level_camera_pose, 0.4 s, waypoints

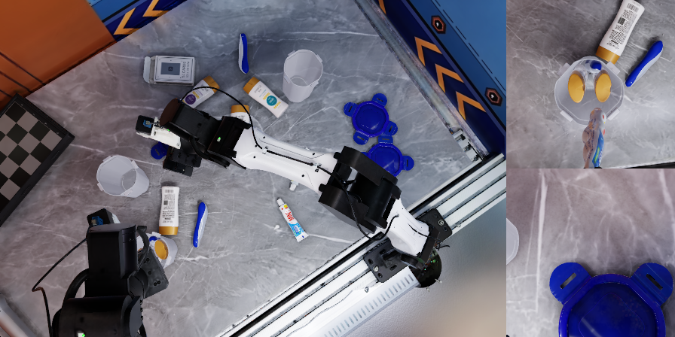R -173 961 197, -57 81 12, 21 0 98, 92. L -191 766 -58, -9 98 18, 90 0 43, 2. Camera 1023, 0 99 14, 100 0 0
R457740299443581512521500598092 L452691235491598518590500543002

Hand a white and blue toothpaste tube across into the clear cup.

R458743300447584512522500598092 L452691235491598518590500543000
